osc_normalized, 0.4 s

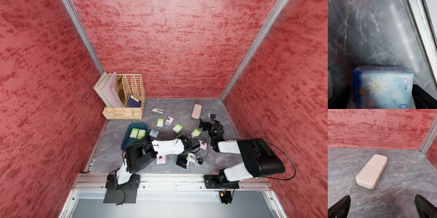R 395 -289 117, 96 -7 -27, -5 -100 8, 90. L 127 -95 24, -11 -21 -97, -91 42 1, 87. Camera -50 58 797, 63 -1 -77, 0 -100 1

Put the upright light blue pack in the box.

[0.000, 0.000, 0.000, 0.000, 0.000, 0.000, -1.00, 0.000, -0.003, 0.001, 0.006, 0.003, 0.002, -0.72]
